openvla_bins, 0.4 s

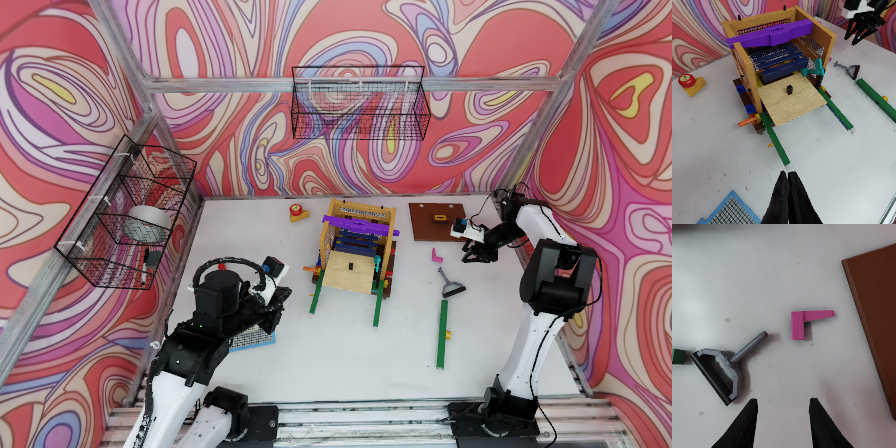R 395 92 980, -46 48 75, 32 -70 64, 37. L -111 152 713, 55 -18 81, 77 48 -42, 0. Camera 905, -1 -63 -77

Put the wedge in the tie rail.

134 124 145 135 114 140 104 128 128 128 128 128 128 0
